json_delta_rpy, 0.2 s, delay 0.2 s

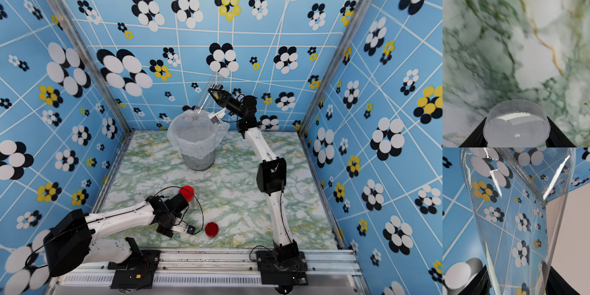R 594 -11 415, 42 85 33, -73 11 67, 55. L 129 164 21, 5 0 -100, -95 31 -5, 57. Camera -112 -57 887, 63 0 -78, 1 -100 0

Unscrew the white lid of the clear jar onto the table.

{"right": {"position": {"x": 0.1, "y": 0.1, "z": -0.3}, "rotation": {"roll": -0.1, "pitch": 0.2, "yaw": -0.1}, "grip": 0.39}, "left": {"rotation": {"roll": 0.0, "pitch": 0.2, "yaw": -0.1}, "grip": 0.41}}
